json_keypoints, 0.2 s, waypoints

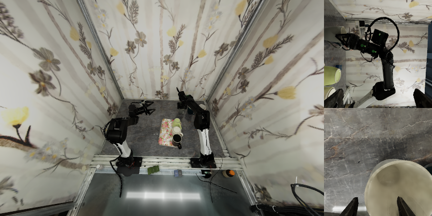R 522 -168 99, 33 -2 -94, 0 -100 2, 53. L 402 126 256, 38 -92 9, 2 10 99, 91. Camera -148 49 877, 65 0 -76, 1 -100 2
{"right": {"points": [482.0, -165.4, 212.4, 522.1, -131.2, 98.5, 522.1, -204.6, 100.2]}, "left": {"points": [355.9, 236.0, 245.0, 403.0, 131.5, 311.1, 401.2, 120.0, 200.4]}}

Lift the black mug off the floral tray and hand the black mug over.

{"right": {"points": [437.2, -154.4, 294.1, 482.9, -113.2, 183.2, 482.2, -195.8, 182.9]}, "left": {"points": [356.0, 235.3, 244.6, 403.2, 130.8, 311.1, 401.4, 119.4, 199.2]}}
